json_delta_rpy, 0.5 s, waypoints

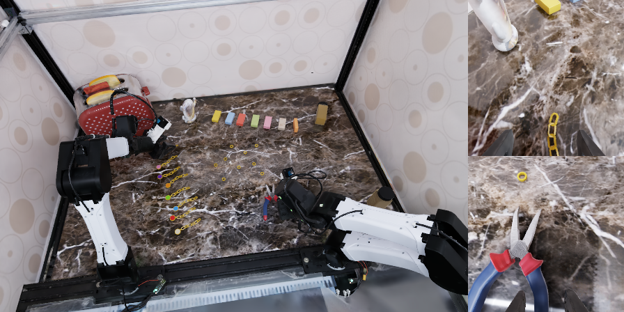R 184 -190 40, 57 12 -81, 13 -99 -5, 34. L 481 205 38, 48 -61 -62, -81 -59 -4, 56. Camera -178 -2 859, 57 -4 -82, -11 -99 -2

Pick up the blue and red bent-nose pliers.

{"right": {"position": {"x": -12.7, "y": 1.5, "z": -24.6}, "rotation": {"roll": -3.5, "pitch": 4.5, "yaw": 2.1}}, "left": {"position": {"x": -0.1, "y": 0.0, "z": 0.0}, "rotation": {"roll": -0.1, "pitch": 0.0, "yaw": -0.1}}}
